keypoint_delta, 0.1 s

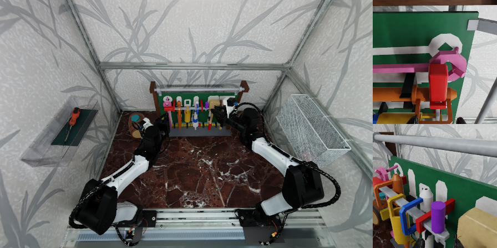R 153 555 556, -72 1 69, 69 0 72, 26. L -94 583 528, 21 0 98, 0 -100 0, 31. Camera 883, 1 77 64, 100 -1 0

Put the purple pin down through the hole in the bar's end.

R504496495498499497504499503 L500500500500505500500496500
